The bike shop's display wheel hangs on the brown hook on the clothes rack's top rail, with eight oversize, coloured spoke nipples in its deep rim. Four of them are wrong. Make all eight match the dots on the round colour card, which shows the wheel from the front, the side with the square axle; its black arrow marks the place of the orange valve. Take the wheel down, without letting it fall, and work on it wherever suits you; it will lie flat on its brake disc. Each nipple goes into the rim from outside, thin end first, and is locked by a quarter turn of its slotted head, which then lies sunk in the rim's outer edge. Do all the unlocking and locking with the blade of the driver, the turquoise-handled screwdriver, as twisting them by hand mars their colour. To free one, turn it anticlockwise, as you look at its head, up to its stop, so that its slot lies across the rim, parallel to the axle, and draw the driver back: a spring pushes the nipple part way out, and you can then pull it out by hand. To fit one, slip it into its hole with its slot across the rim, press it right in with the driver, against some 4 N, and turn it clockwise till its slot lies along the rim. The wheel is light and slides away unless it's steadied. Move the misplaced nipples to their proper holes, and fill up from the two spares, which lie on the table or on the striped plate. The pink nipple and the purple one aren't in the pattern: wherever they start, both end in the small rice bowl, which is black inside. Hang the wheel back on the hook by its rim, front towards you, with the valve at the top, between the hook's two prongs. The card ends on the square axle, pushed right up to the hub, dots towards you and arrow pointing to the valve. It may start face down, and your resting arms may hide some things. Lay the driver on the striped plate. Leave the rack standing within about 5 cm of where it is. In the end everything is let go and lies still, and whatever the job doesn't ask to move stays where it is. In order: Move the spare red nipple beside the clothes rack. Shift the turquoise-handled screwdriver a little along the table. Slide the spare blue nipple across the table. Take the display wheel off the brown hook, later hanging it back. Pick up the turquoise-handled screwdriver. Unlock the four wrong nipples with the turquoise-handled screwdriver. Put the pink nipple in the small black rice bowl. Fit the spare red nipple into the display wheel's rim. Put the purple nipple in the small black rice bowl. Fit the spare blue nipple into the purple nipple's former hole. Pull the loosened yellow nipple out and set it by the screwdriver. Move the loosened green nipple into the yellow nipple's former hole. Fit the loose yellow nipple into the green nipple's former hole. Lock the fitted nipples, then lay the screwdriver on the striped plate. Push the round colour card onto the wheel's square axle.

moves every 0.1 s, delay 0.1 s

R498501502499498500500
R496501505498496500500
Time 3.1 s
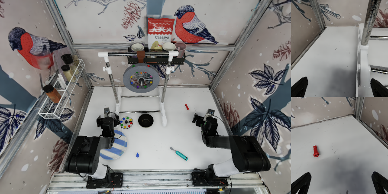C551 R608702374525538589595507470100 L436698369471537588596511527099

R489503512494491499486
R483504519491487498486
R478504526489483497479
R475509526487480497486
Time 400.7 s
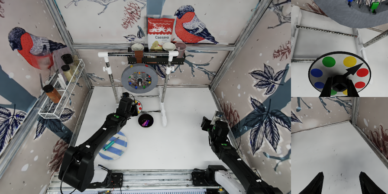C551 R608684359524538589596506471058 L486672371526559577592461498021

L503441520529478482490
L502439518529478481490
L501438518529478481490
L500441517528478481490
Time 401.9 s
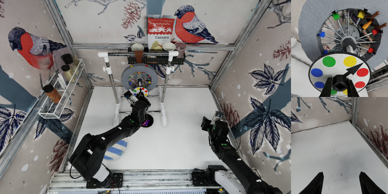C551 R608684359524538589596506471058 L494651383501509600572431505021

L493472509509495495490
L492475510507496496490
L492476510507496496490
L492476510507496496490
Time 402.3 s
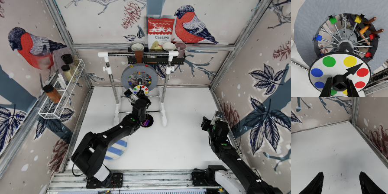C551 R608684359524538589596506471058 L494649385500507600571430505021

L494477507507497496490
L494478505507497496490
L494476504507497496490
L494476504507497496490
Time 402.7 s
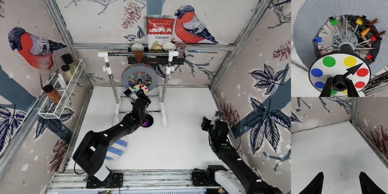C551 R608684359524538589596506471058 L494650386499507600571430506021

L494476503506497496490
L494477503506497497490
L495480502506498497490
L495487501504498498490
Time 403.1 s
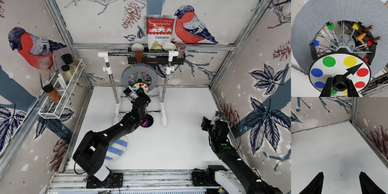C551 R608684359524538589596506471058 L494645387498503600569428504021

L497493500
L498496500
L499497499
hold
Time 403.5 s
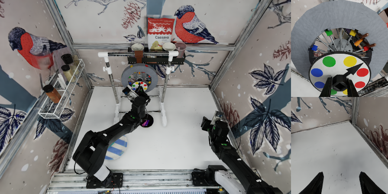C551 R608684359524538589596506471058 L493644387497502600568427503021

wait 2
L500499500
L500499501
L501499502500499501490
L502500504500499502490
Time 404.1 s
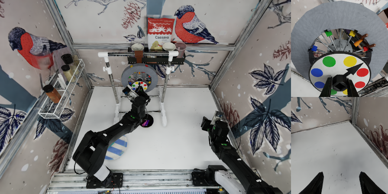C551 R608684359524538589596506471058 L493643387497501600569427503021

L502502507
L502505509500499503490
L502509511499499503490
L502510512
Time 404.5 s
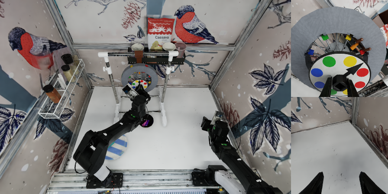C551 R608684359524538589596506471058 L493642389496500600570428503021

L502508512
L502506512
L502506509
L502508510
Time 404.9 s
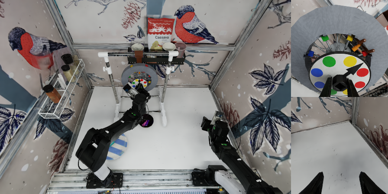C551 R608684359524538589596506471058 L492641391494499600570429504021

L502509511
L503509510
L504509508
L505509507
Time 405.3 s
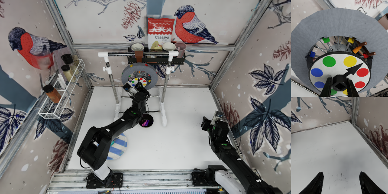C551 R608684359524538589596506471058 L492641393493499600570429505021

L505509506
L505510506498502501490
L505510505498502501490
L505510504498502501490
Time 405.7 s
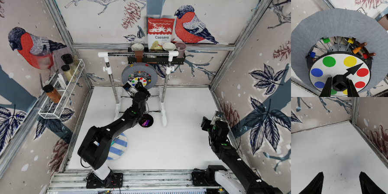C551 R608684359524538589596506471058 L492641394493499600570429505021

L505510504498502501490
L504510504498502501490
L504509504
L503506502
L502503501
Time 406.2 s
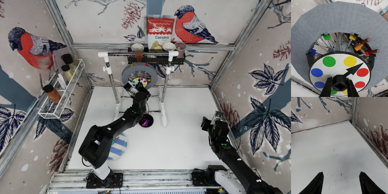C551 R608684359524538589596506471058 L493644395494500600571429505021

hold
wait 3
L500501500502500499490
L501503500504501499490
L501504500506501499490
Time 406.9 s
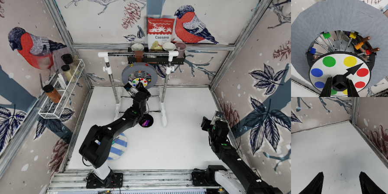C551 R608684359524538589596506471058 L493643395495499600570429503021

L501505501506501500490
L500506502506500500490
L499504505504500501490
L498502506
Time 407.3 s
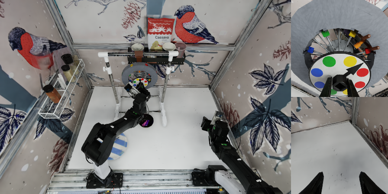C551 R608684359524538589596506471058 L493645396495494600569428499021

L499501504
L500500504
L501500506
L500500506
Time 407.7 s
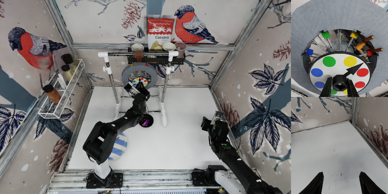C551 R608684359524538589596506471058 L493645398495493600569428498021

L500500506
L500501504
L501501503
L501502502
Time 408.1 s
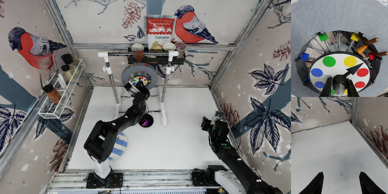C551 R608684359524538589596506471058 L493644399495492600569428498021

L500502501
L500502501
hold
L500502500
hold
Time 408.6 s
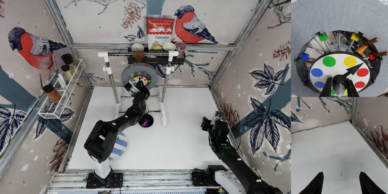C551 R608684359524538589596506471058 L493644400495492600570428498021

hold
hold
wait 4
L500502500500500500523
L500502500500500500523
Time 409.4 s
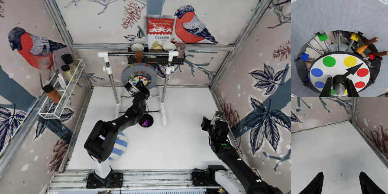C551 R608684359524538589596506471058 L493644400495492600570429498023

L500501500500500500520
hold
hold
hold
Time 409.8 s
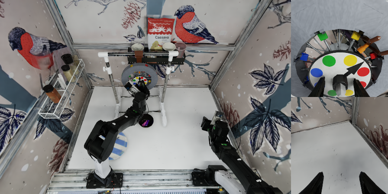C551 R608684359524538589596506471058 L493645400495493600570429498043

L500500499
L500500497
L500500493
L500500489
L501500483
L500495478
L499490469502499498500
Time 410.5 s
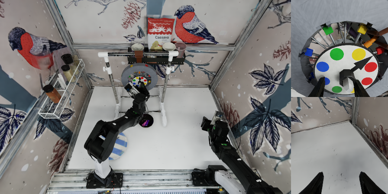C551 R608684359524538589596506471058 L494649398496495600571430499043

L498489463503499498500
L496486471503498497500
L496484473504498497500
L496485475504497497500
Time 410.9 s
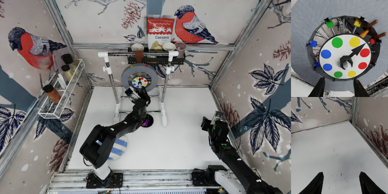C551 R608684359524538589596506471058 L495649390498496600572430499043

L495488473503497497500
L496487475504498497500
L495486479504498497500
L494487484504498497500
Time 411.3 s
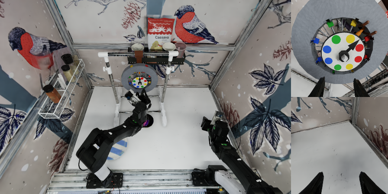C551 R608684359524538589596506471058 L495649384497496600572430499043

L495487486503498497500
L495488485503498497500
L496488484503498497500
L496489483503498497500
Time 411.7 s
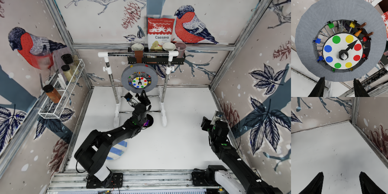C551 R608684359524538589596506471058 L495649381497496600572430499043

L496489485503498497500
L495489488503498497500
L495488491503498497500
L495488492503498497500
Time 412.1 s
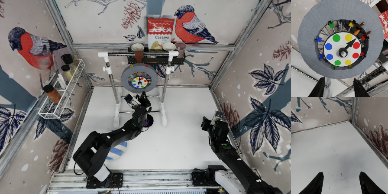C551 R608684359524538589596506471058 L495649380497495600571430499043

L495488493503498498500
L496490494503499498500
L497494496
L499499498
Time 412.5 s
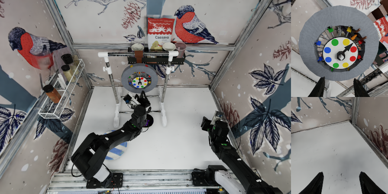C551 R608684359524538589596506471058 L494646378495492600570428498043

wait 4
L500500504
L500500508498500500500
L499498519496500500500
L501496529495500500500
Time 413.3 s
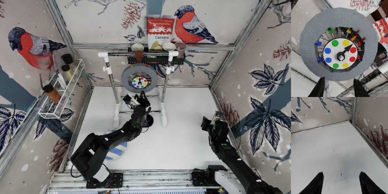C551 R608684359524538589596506471058 L494646378495493600570429499043

L501495538493501500495
L503503540491502501495
L505510531491503502500
L505513527492503501500
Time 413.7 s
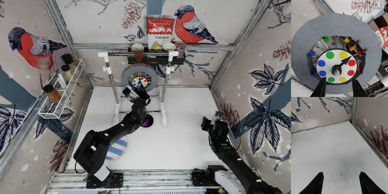C551 R608684359524538589596506471058 L492640388493496600569428502039

L505513524492503501500
L504510521494502500500
L504508518496502500500
L503508516497502500500
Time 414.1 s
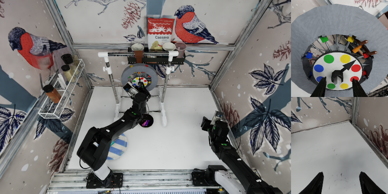C551 R608684359524538589596506471058 L493642393494500600570428504039

L503508517497502500500
L502507517497502500500
L502506514
L502506514
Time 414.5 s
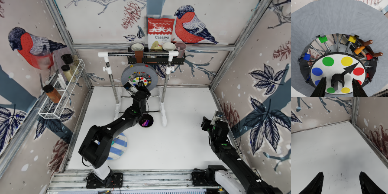C551 R608684359524538589596506471058 L493642395494501600570429504039

L503506515
L503506514
L502506513
L502506511
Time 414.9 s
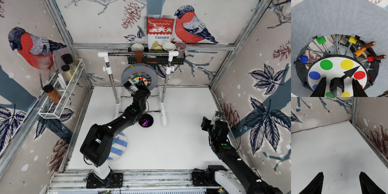C551 R608684359524538589596506471058 L493642397495501600570429504039

L501505511
L502506510
L502506509
L502506508
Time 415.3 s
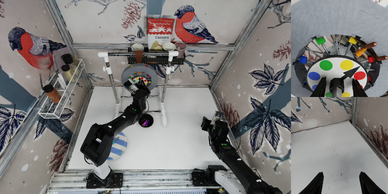C551 R608684359524538589596506471058 L493642398495501600570429504039

L501506508
L501506508
L501505507
L501504504
L501502502
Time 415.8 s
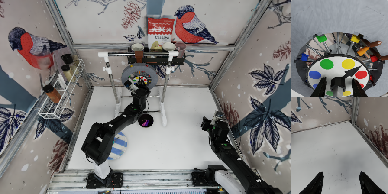C551 R608684359524538589596506471058 L493644400496502600570429505039

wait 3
L500499499
hold
L500499497
L500499496
L500499494
L500500492
L500500491
L499500489
L498499488
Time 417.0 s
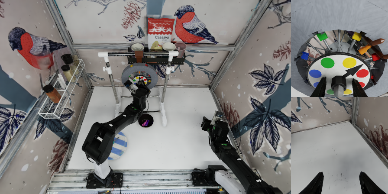C551 R608684359524538589596506471058 L493645400496503600570429505039

L498497487
L499493477
L499491468
L499490458502499499500
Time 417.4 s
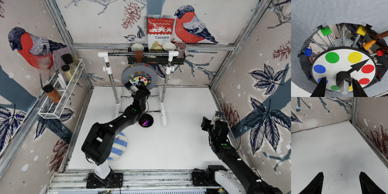C551 R608684359524538589596506471058 L494647396497505600571430506039

L498488456503498498500
L496490465503497498500
L494492470503497498500
L493494474502497498500
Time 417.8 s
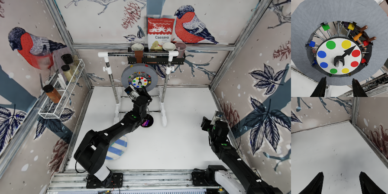C551 R608684359524538589596506471058 L495645386498504600571430504039

L494495474502497498500
L495492475502497498500
L495493478502497499500
L494495483502497499500
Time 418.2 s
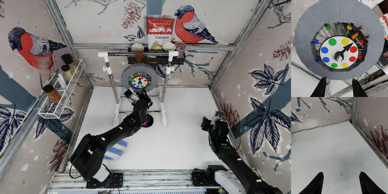C551 R608684359524538589596506471058 L495644380497504600570429504039

L494498485
L494498485
L495496484
L495494483
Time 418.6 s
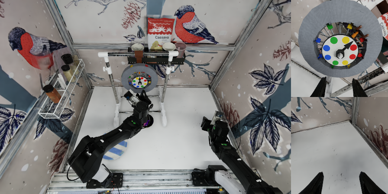C551 R608684359524538589596506471058 L495645378497504600571429505039

L494494485
L494496488
L494496491
L495496492
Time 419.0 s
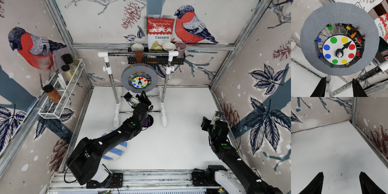C551 R608684359524538589596506471058 L495644376496503600570429505039

L495497492
L495496492
L496496493
L497496496
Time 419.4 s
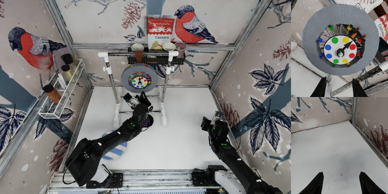C551 R608684359524538589596506471058 L494644375496503600570429505039

L499498498
hold
hold
hold
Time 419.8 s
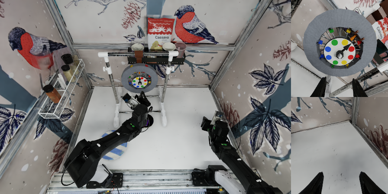C551 R608684359524538589596506471058 L494643374495502600569428505039

hold
hold
hold
hold
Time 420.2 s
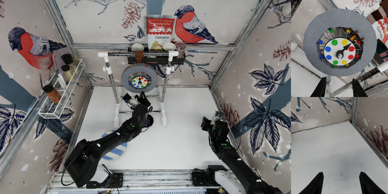C551 R608684359524538589596506471058 L494643374495502600570428505039

hold
hold
hold
hold
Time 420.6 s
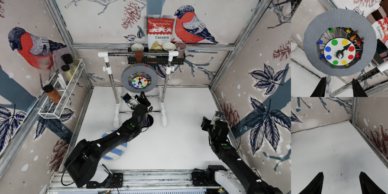C551 R608684359524538589596506471058 L494643374495502600570428505039

hold
hold
hold
hold
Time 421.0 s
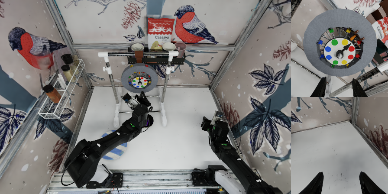C551 R608684359524538589596506471058 L494643374495502600570428505039

done
